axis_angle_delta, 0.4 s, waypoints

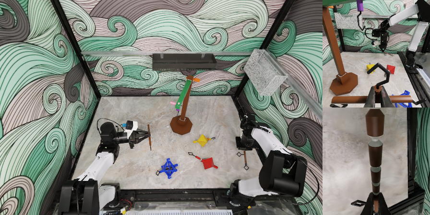R 231 -412 86, 1 -30 -96, -20 -94 29, 8. L 233 133 250, 13 -99 0, -99 -13 -1, 10. Camera -135 75 876, 65 -1 -76, -1 -100 1

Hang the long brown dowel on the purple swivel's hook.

right position: 1.1 0.8 2.6; rotation: -0.70 -0.71 -0.05 26.9; gripper: 0.0
left position: 0.0 0.0 0.0; gripper: 0.0
